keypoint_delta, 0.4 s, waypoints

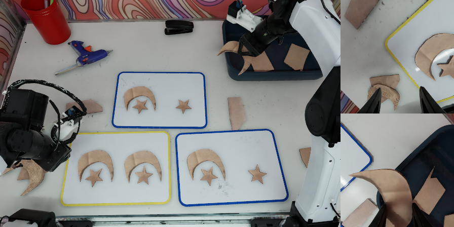R 217 585 509, -26 92 28, 68 -3 73, 36. L -298 624 206, -6 97 24, 78 19 -59, 54. Camera 718, -1 89 45, 100 1 0

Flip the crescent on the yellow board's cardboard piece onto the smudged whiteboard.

R431485475499499473463502473 L470510493505497529467503459
